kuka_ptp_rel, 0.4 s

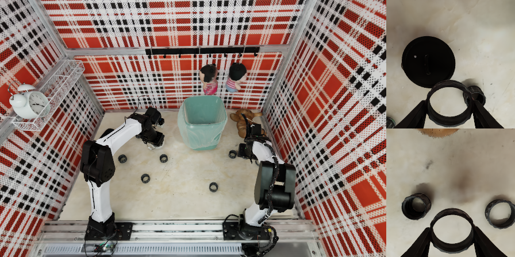R joints -9 92 60 -38 0 3, 349 -360 72, 32 -6 -94, -20 -98 -1, 55. L joints -23 118 101 -60 0 0, 418 131 97, 20 -8 -98, -39 -92 0, 55. Camera -129 -86 890, 63 1 -78, 0 -100 -2

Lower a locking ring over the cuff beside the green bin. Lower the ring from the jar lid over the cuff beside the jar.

R: PTP_REL {A1 4.45, A2 1.38, A3 2.81, A4 -0.91, A5 -0.10, A6 -0.86}
R: GRIP(14.0)
L: PTP_REL {A1 -2.99, A2 -5.94, A3 -11.80, A4 7.25, A5 0.00, A6 -0.38}
L: GRIP(13.7)
